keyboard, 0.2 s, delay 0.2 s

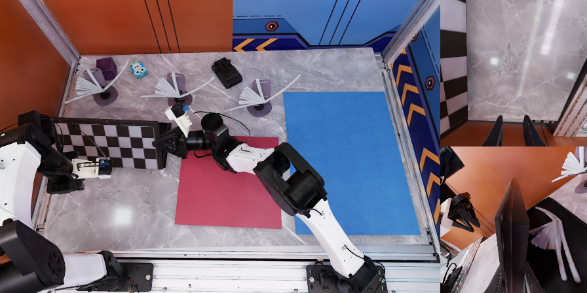R -200 766 346, -100 6 0, 4 61 79, 19. L -392 738 216, 2 100 -5, 14 -5 -99, 23. Camera 863, -2 92 40, 100 2 0

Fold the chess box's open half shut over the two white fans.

R> a1 f3 w6 k4 e1 l1 x3 L> a5 f8 w27 x6
